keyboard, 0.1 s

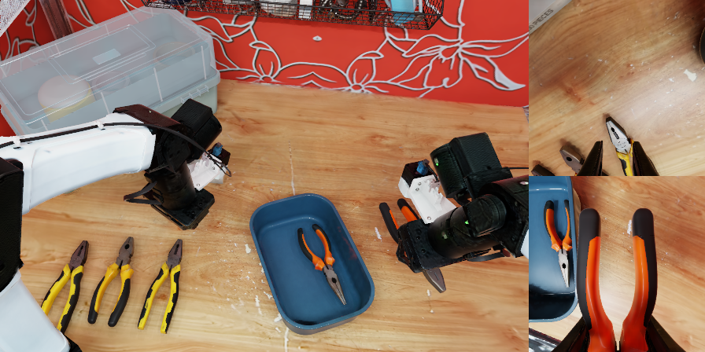R 242 586 326, -12 95 30, 96 3 29, 46. L -129 641 416, 3 99 12, 80 5 -59, 28. Camera 724, 1 78 63, 100 -1 0

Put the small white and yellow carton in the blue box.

R> a8 f1 w1 x44 L> d2 w8 e3
